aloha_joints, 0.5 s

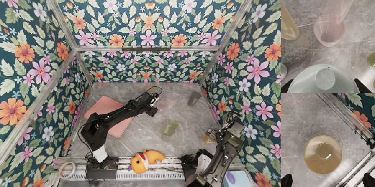R joints -44 35 40 -64 -3 -1, 122 -418 159, 37 -34 -87, -68 -73 0, 93. L joints -44 99 75 -25 1 0, 332 -22 165, 45 -46 -77, -71 -70 0, 78. Camera -119 63 888, 63 0 -78, -1 -100 0
[-0.769, 1.719, 1.302, -0.437, 0.018, 0.003, 0.84, -0.773, 0.612, 0.703, -1.122, -0.044, -0.011, 1.00]

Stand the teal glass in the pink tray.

[-0.635, 1.571, 1.133, -0.434, 0.005, -0.020, 0.79, -0.773, 0.612, 0.703, -1.122, -0.044, -0.011, 1.00]
